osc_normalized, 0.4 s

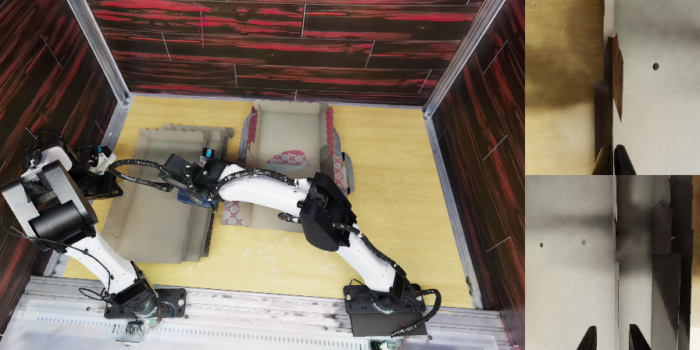R 265 185 111, 41 29 -86, -7 -93 -35, 25. L 299 426 69, 22 -30 -93, -5 -95 30, 1. Camera -173 2 889, 54 0 -84, -2 -100 -1

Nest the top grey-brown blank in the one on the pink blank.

[-0.003, -0.003, 0.002, -0.001, 0.003, 0.000, 0.40, 0.000, 0.006, 0.001, 0.000, 0.000, 0.000, 1.00]
